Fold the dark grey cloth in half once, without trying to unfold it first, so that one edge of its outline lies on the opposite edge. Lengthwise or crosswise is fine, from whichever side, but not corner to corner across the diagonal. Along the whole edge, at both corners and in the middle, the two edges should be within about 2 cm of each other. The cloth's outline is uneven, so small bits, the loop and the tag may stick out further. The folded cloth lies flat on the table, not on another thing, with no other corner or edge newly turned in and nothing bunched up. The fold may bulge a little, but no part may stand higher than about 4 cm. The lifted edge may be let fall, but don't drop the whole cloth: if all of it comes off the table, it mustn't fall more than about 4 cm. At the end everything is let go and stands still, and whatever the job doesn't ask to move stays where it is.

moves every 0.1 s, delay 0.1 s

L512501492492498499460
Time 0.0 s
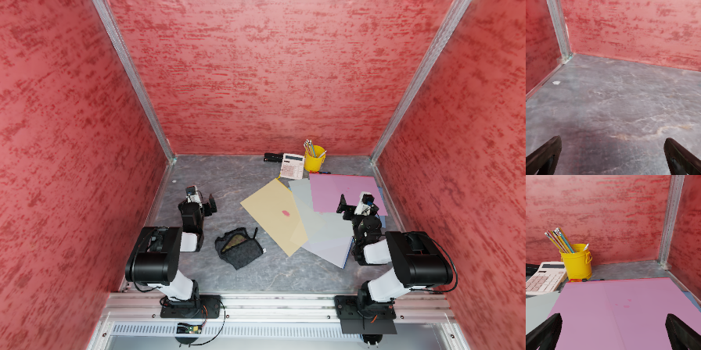C550 R594686375511504599599503489091 L432698381486530594598494517092

L525501484485496497460
L534499478479494496471
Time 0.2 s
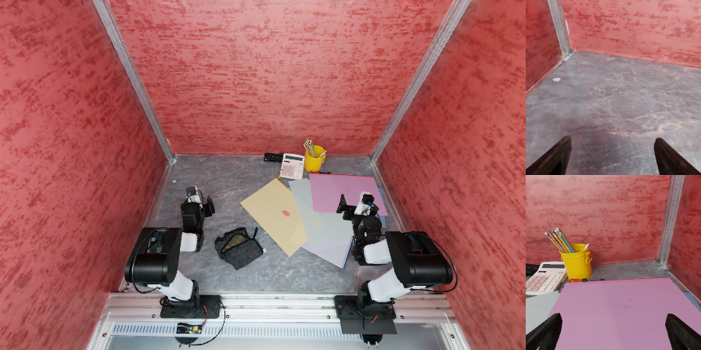C550 R594686375511504599599503489091 L434699380486534593598494517063

L533499476477491496491
L526510471472487497495
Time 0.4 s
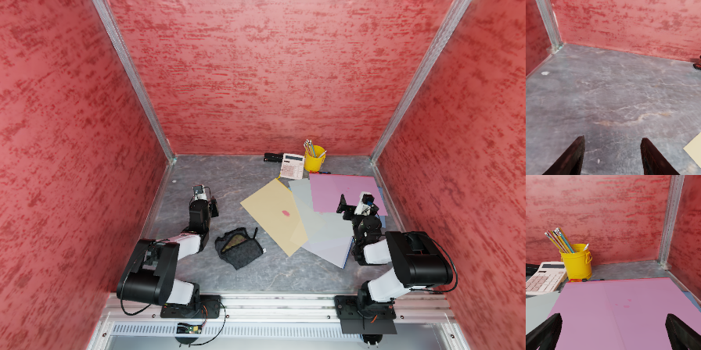C550 R594686375511504599599503489091 L442695378489540591598492516047

L523520464468486498500
L522520461467485499500
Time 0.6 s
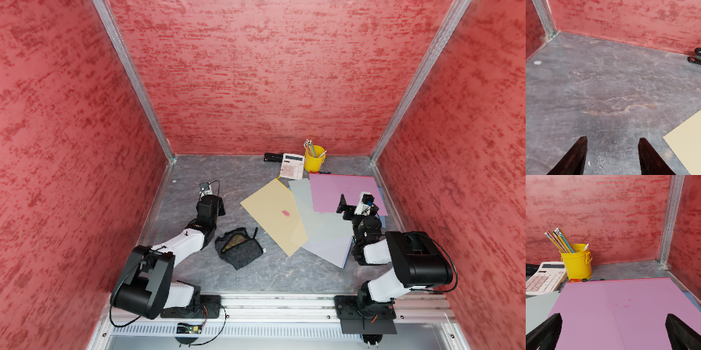C550 R594686375511504599599503489091 L450695375488550586598492519045

L521516460468485500500
L521514461469485500500
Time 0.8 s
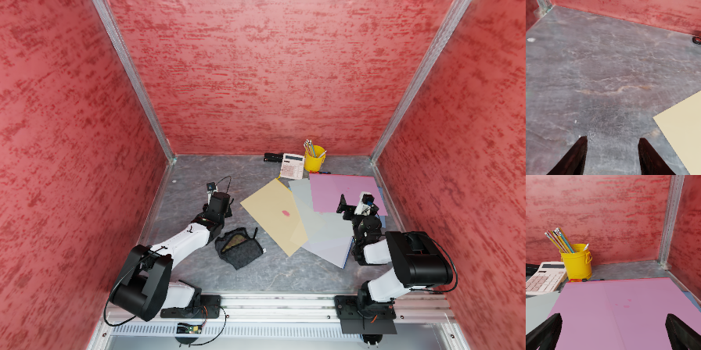C550 R594686375511504599599503489091 L456695371486562577597492523045

L520517459468486501500
L519517457468486501500
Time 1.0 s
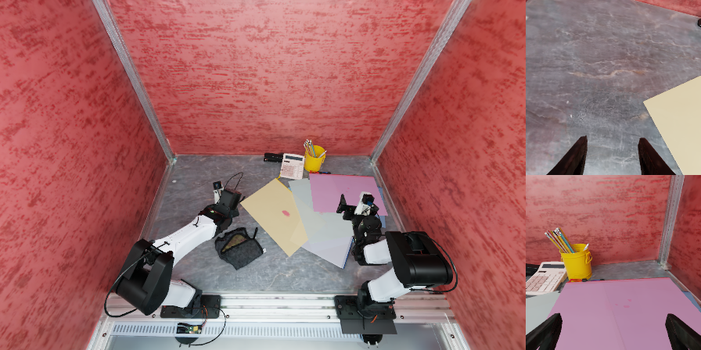C550 R594686375511504599599503489091 L462696368485572567596494528045

L520514457469486501500
L523512457469487501500
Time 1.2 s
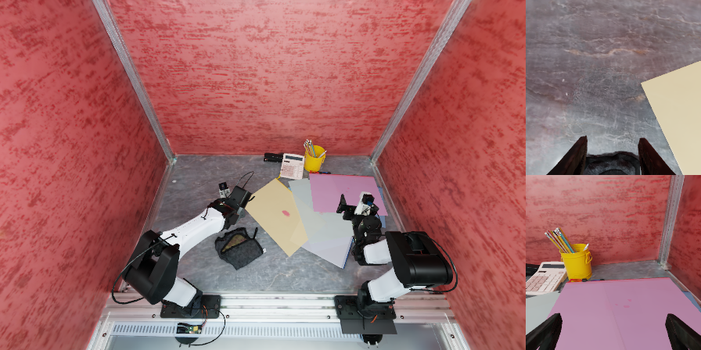C550 R594686375511504599599503489091 L468697364483581556594498533045

L525512457469488500500
L513509465477491501500
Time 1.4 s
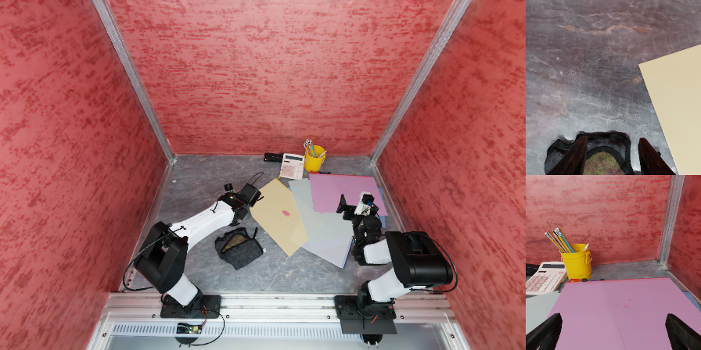C550 R594686375511504599599503489091 L474699360482588544593501537045

L510508465478491501500
L509506467479492501500
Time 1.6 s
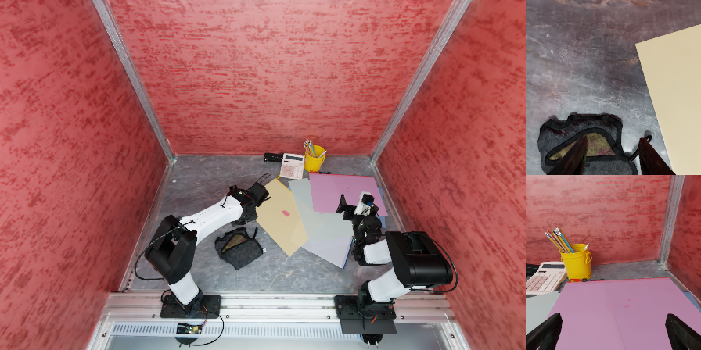C550 R594686375511504599599503489091 L478700357482592534592503540045

L515505471480493501500
L509504476484495501500
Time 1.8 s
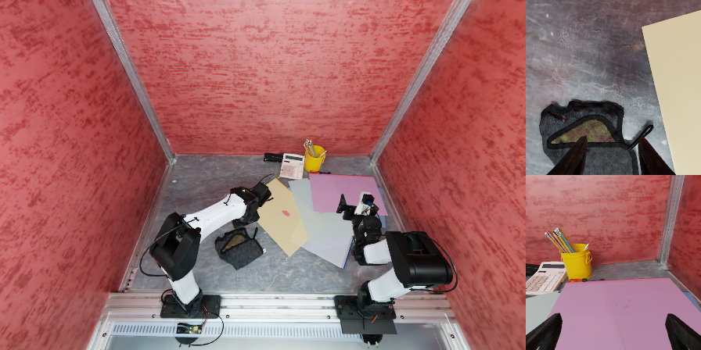C550 R594686375511504599599503489091 L480700354482595526590506543045

L505504477486495502500
L503503479487496502500
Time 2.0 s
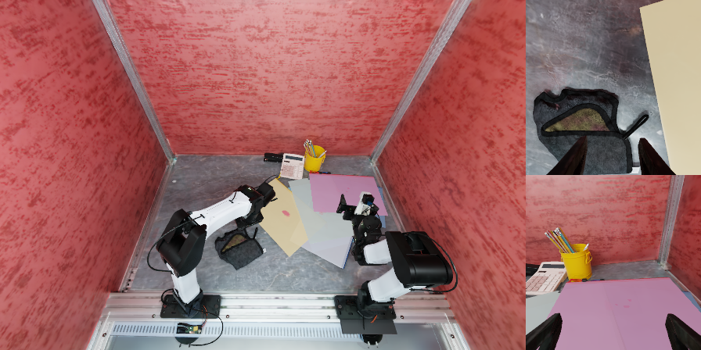C550 R594686375511504599599503489091 L483701352483597520590507544045

L506502481488496502500
L505502482489497503500
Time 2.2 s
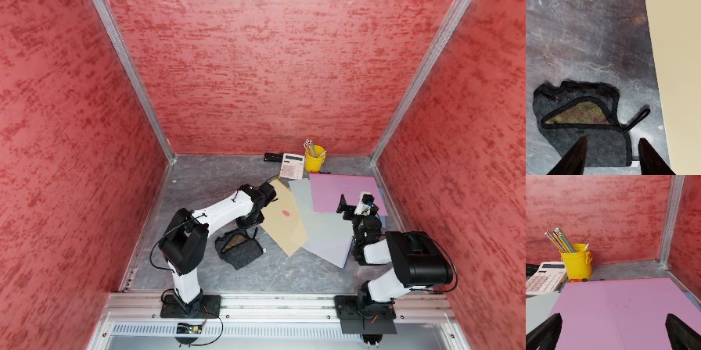C550 R594686375511504599599503489091 L484701351483597516589508545045

L503502483489497503500
L502502484490498503500
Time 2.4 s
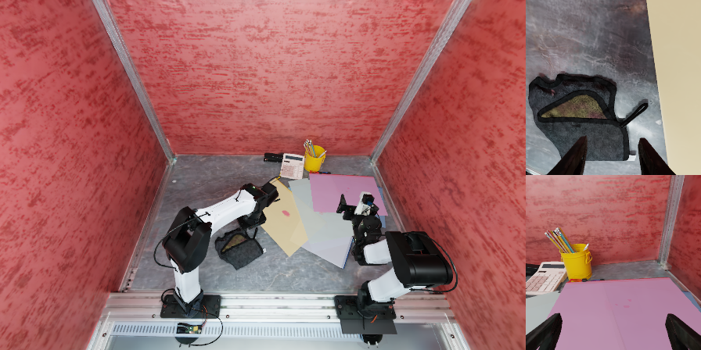C550 R594686375511504599599503489091 L486702349484598512589509546045

L501501484490498503500
L502501484490498503500
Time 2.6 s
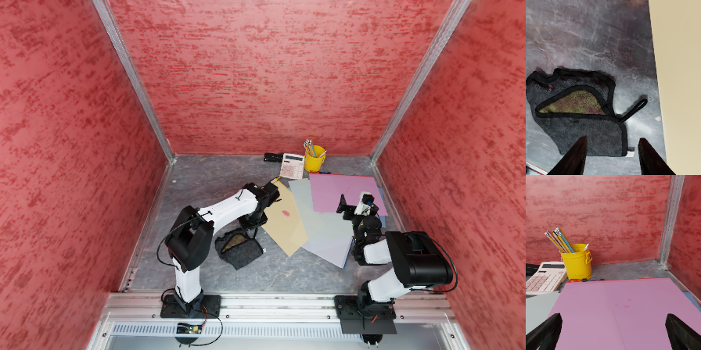C550 R594686375511504599599503489091 L488703348484598509588510546045

L500500486491498503500
L497500488493498504500
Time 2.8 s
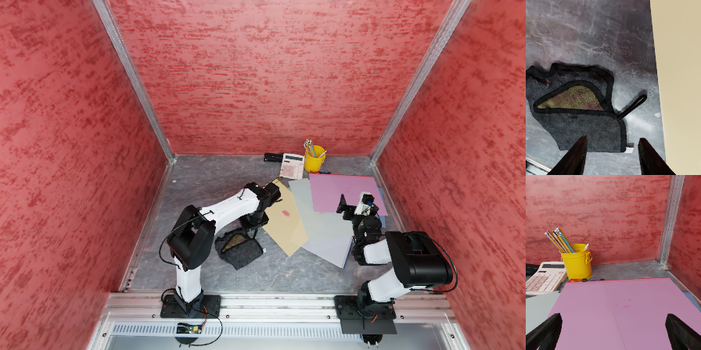C550 R594686375511504599599503489091 L489703348485599506588511546045

L494500489494499504500
L494499490495499504500
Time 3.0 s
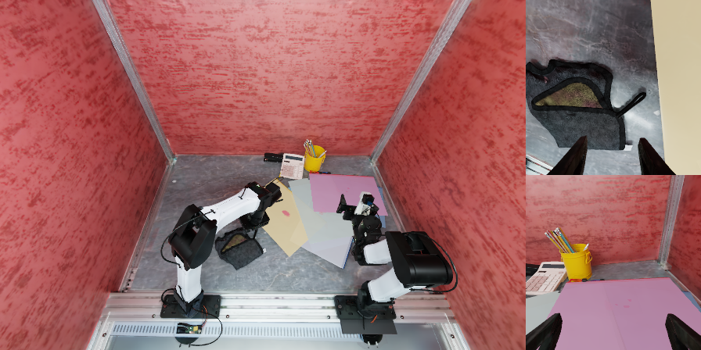C550 R594686375511504599599503489091 L489703347485599504588511546045

L494499490496499504500
L494499491496499504500
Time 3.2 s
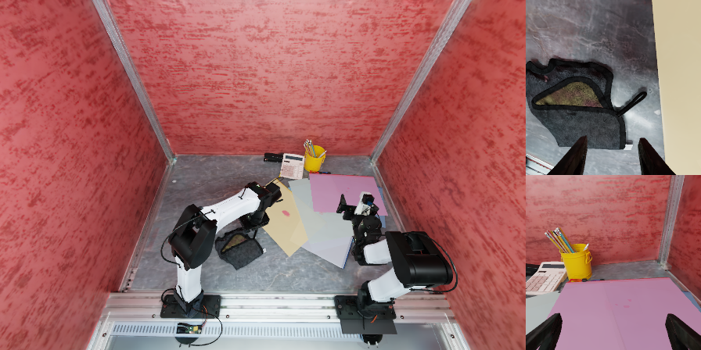C550 R594686375511504599599503489091 L489703347485599504588512547045

L495499492496500504500
L496500494497500503500
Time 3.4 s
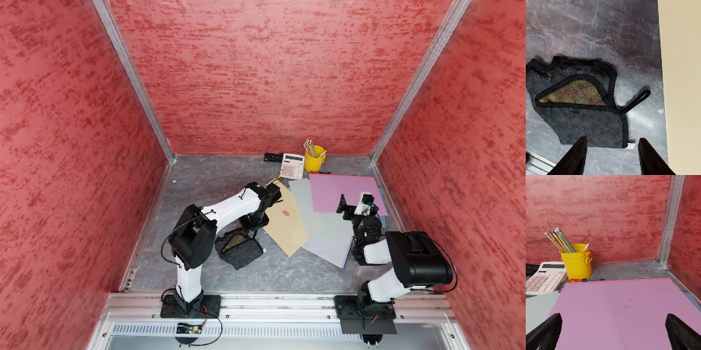C550 R594686375511504599599503489091 L489703346483599502587514547045

L497500496
L498500498
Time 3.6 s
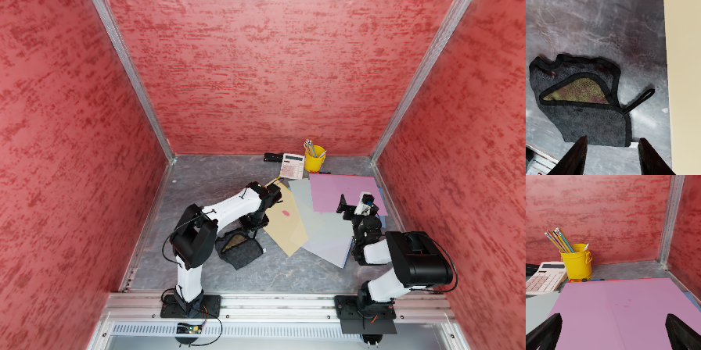C550 R594686375511504599599503489091 L488703345482598501587516546045

hold
hold
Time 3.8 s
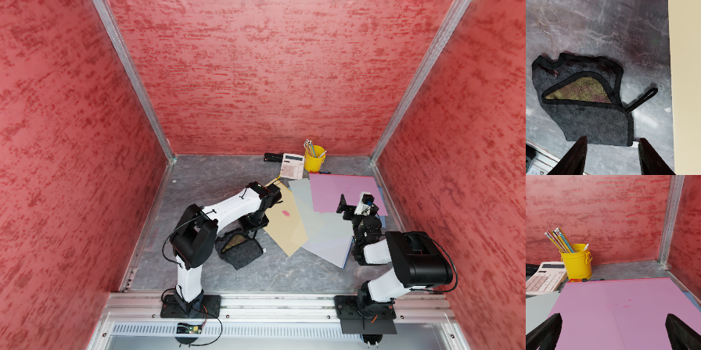C550 R594686375511504599599503489091 L488703345481598500587517546045

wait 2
L500514501500495500500
L500529502500490500500
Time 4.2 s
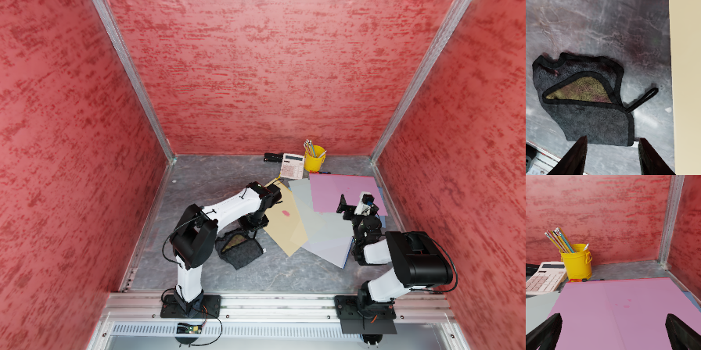C550 R594686375511504599599503489091 L488703345481598500587517547045

L500542502500486500500
L500549502500484500500
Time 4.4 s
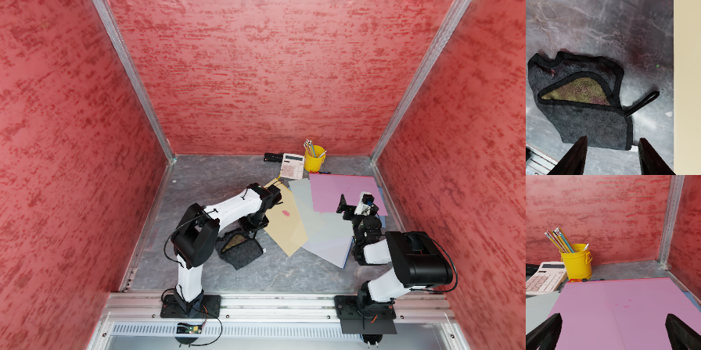C550 R594686375511504599599503489091 L488706344480598499585518550045

L502541503502488499500
L504531505503492497500
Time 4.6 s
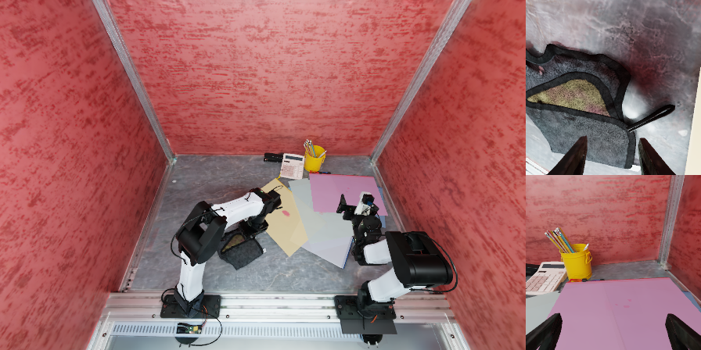C550 R594686375511504599599503489091 L487714344479598496581520555045

L504522505503495497500
L503517505502497497500
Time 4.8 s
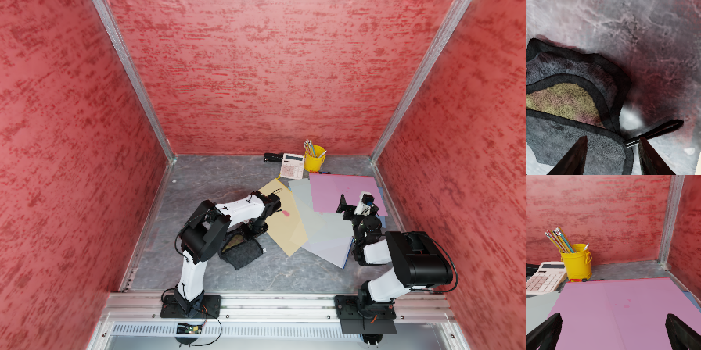C550 R594686375511504599599503489091 L488718344479598496579519558044

L501513503501498498460
L499510501500499499460
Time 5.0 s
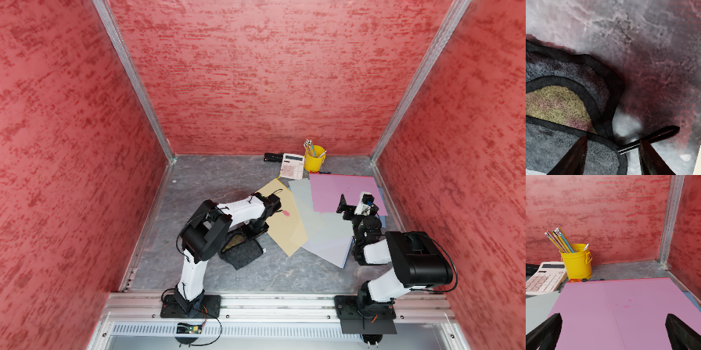C550 R594686375511504599599503489091 L489720345481598497579517559034

L498507500500499499477
L496508498499499500492
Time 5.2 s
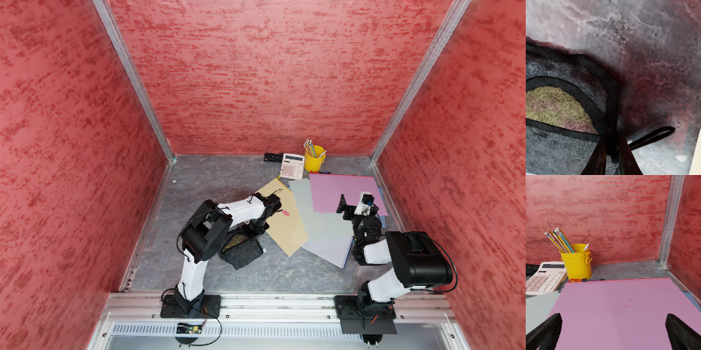C550 R594686375511504599599503489091 L489720345481598498579516559009

L496507498499499500492
L496506498499499500492
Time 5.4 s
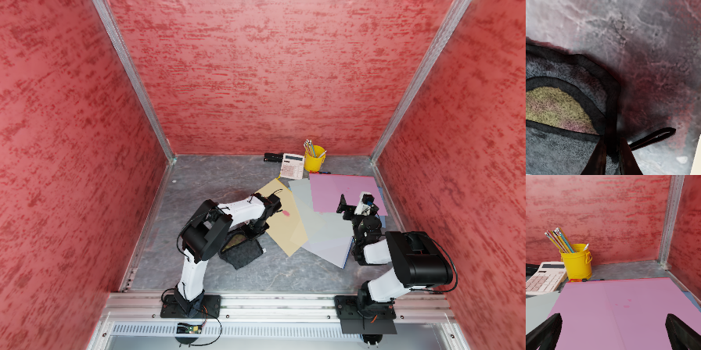C550 R594686375511504599599503489091 L489720345482598498579516559009

L496505498
L496504498
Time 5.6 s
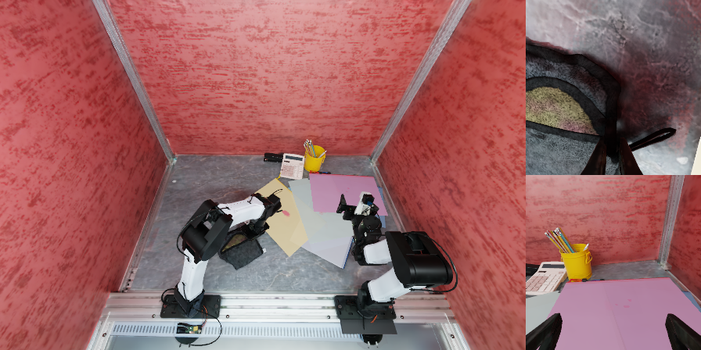C550 R594686375511504599599503489091 L489721345482598498579516559009

L495489497502499497492
L493473496504499494492
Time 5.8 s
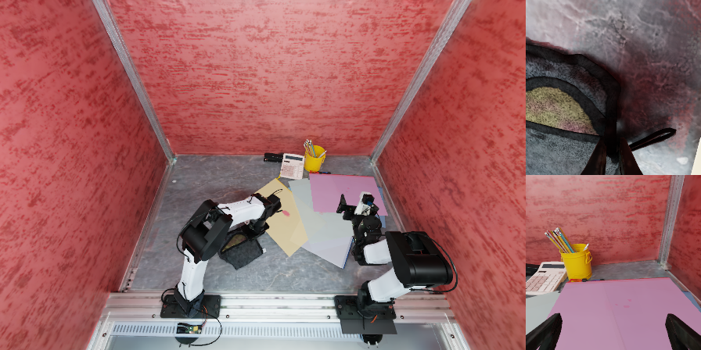C550 R594686375511504599599503489091 L489721345482598499579515560009

L486459490509499488492
L482446488513500483492
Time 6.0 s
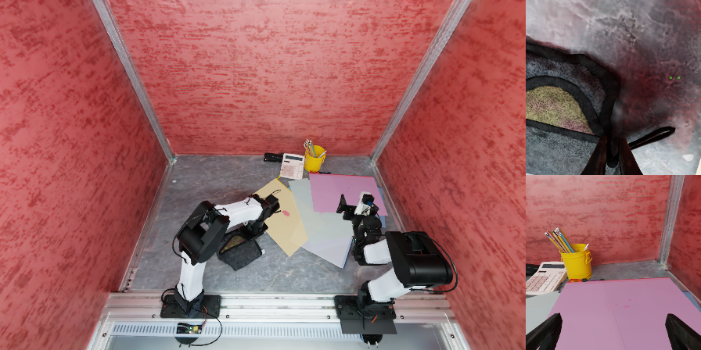C550 R594686375511504599599503489091 L487719343484599499579513560009

L488454493512500485492
L498470502509501490492
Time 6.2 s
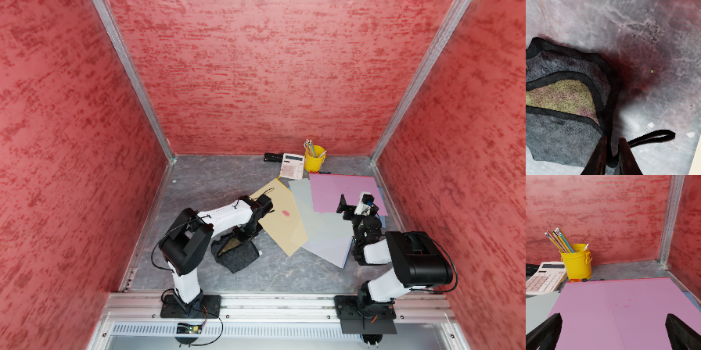C550 R594686375511504599599503489091 L483711340491600504578504562009

L505489506504502496492
L503497504502503498492
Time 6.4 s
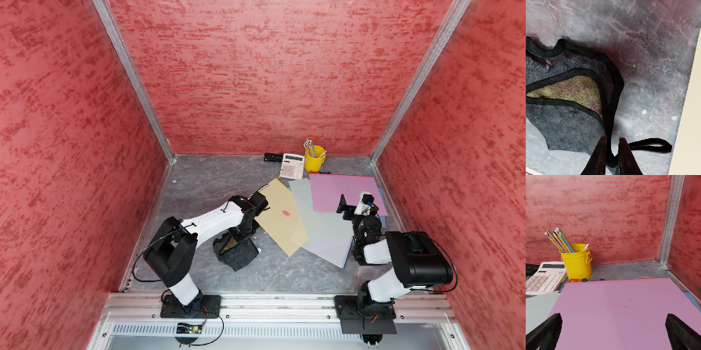C550 R594686375511504599599503489091 L483707340496600509578497563009

L503496503501502499492
L503496503502502499492
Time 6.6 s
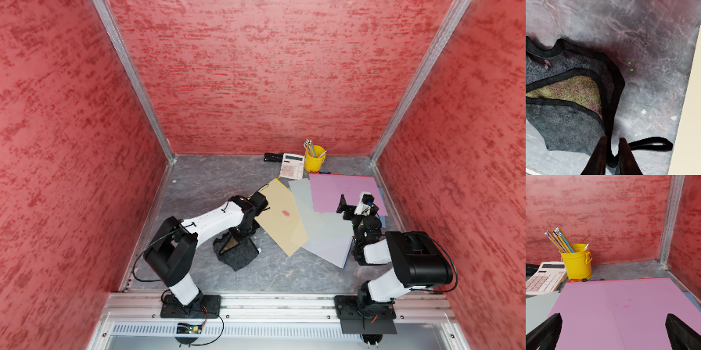C550 R594686375511504599599503489091 L483707340497600509578497563009

L502496503
L502496503
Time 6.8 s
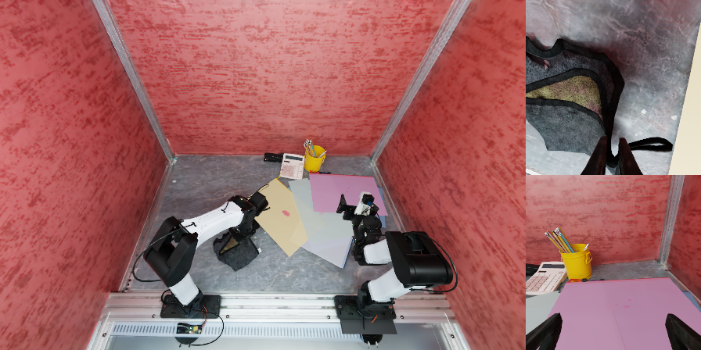C550 R594686375511504599599503489091 L483707340497600509578497562009

L502496503
L502496503
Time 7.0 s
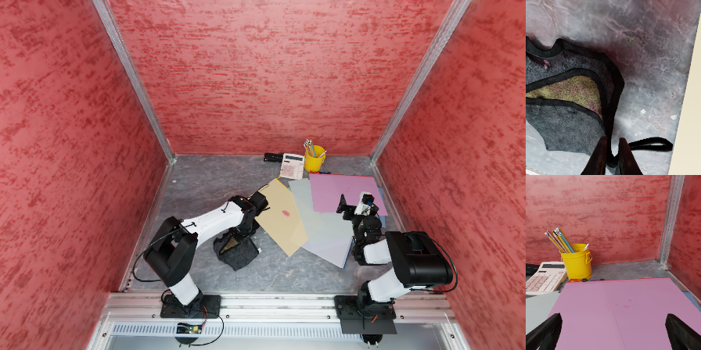C550 R594686375511504599599503489091 L483707340497600509579497562009

L501496503
L501496502
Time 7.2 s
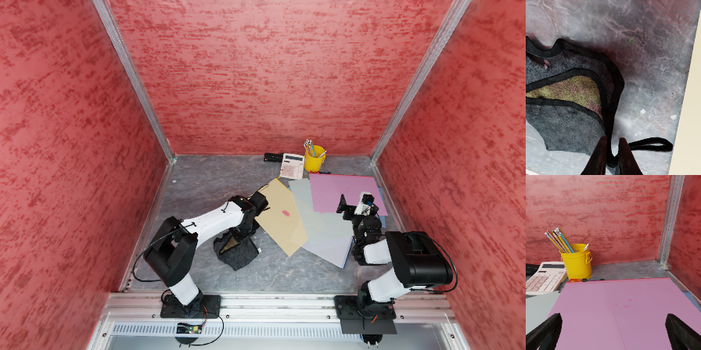C550 R594686375511504599599503489091 L483707340497600509579497561009

L501496502
L501496502
L489485493506500493492
L477475483511500487492
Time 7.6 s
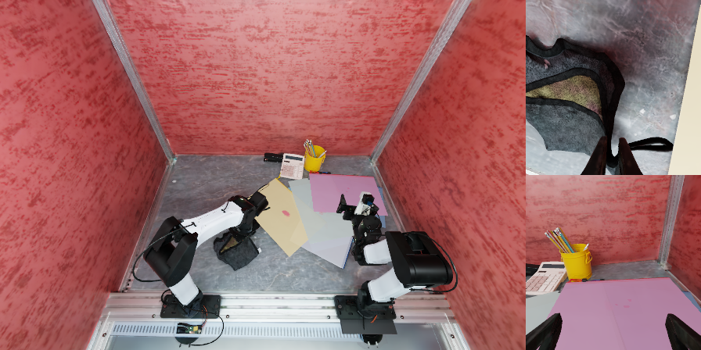C550 R594686375511504599599503489091 L483707341498599510579496561009

L466479474513500483492
L464491471513500482492
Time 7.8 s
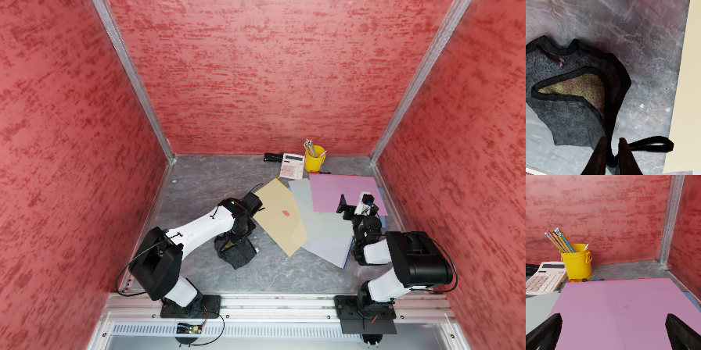C550 R594686375511504599599503489091 L479701338505598518578485561009

L475505478508502486492
L480517480508503486492
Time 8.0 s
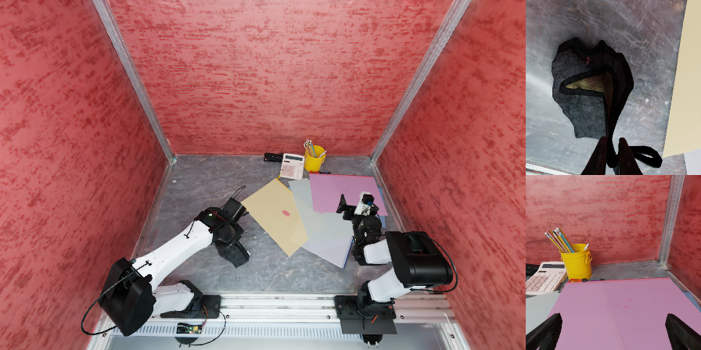C550 R594686375511504599599503489091 L472699333513596526575473560009

L482521482509503484492
L486520484508503486492
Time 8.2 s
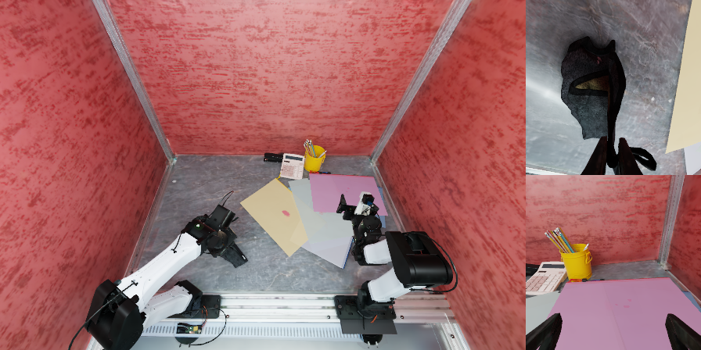C550 R594686375511504599599503489091 L467701329520593530573466559009

L490521487510504485492
L494524490512505484492
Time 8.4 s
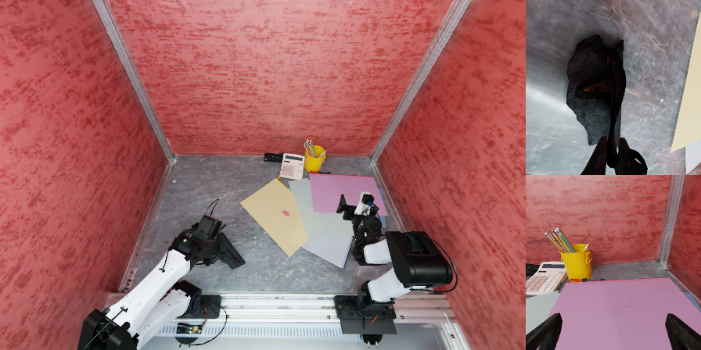C550 R594686375511504599599503489091 L463704326525590535570458558009

L495528490509505486492
L500521493507506489493
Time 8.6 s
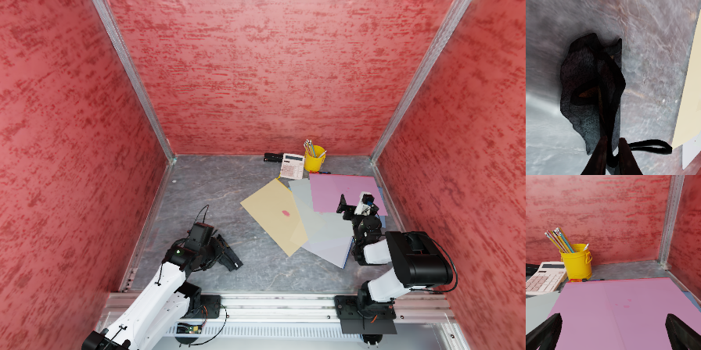C550 R594686375511504599599503489091 L460708324531586541566450556009

L507510499505507493522
L507506500503506495522
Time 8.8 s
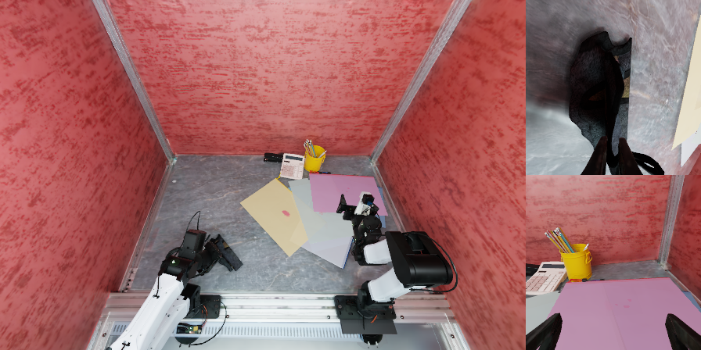C550 R594686375511504599599503489091 L459711323535583543564445554010

L506503499502505496518
L503502499501503497500
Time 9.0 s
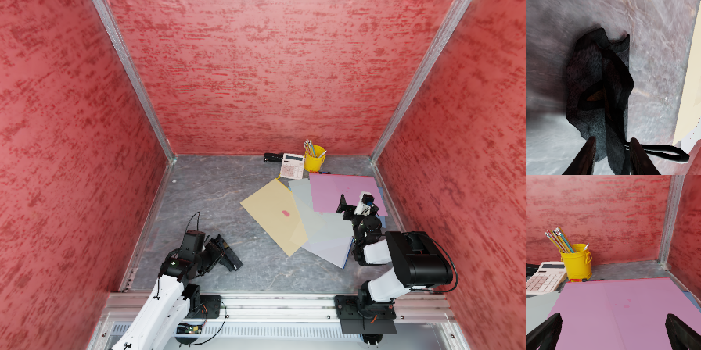C550 R594686375511504599599503489091 L459711323537582544564444552029

L502490498496502504500
L501479496490502510500
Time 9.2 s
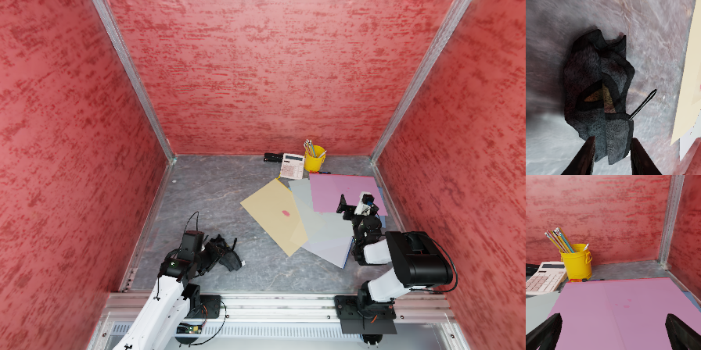C550 R594686375511504599599503489091 L459711323537582544564443551030

L504463501486501515500
L505457505485499518500
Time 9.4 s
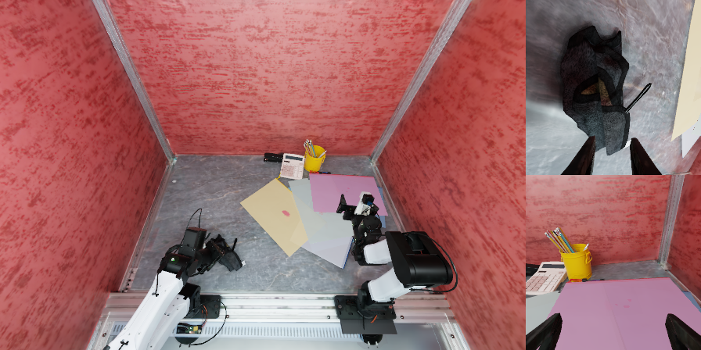C550 R594686375511504599599503489091 L460706323535585540569448551030

L500475501487496514500
L494495495491495510500
